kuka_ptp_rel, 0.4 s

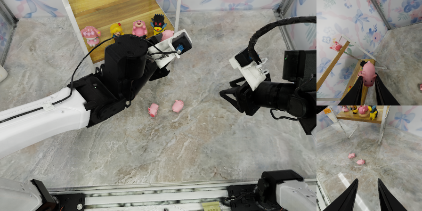R joints 1 54 44 -38 -32 -25, 259 -208 178, 53 55 -64, 66 -74 -9, 42. L joints -51 89 63 13 -22 41, 353 -33 268, 85 -48 -23, -48 -53 -70, 28. Camera -41 -4 701, 45 -2 -89, -5 -100 0

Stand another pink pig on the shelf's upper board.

R: PTP_REL {A1 -1.78, A2 -10.02, A3 -3.83, A4 -0.64, A5 8.69, A6 7.16}
R: GRIP(42.3)
L: PTP_REL {A1 0.00, A2 3.68, A3 15.66, A4 -14.11, A5 -7.31, A6 -14.88}
L: GRIP(24.2)
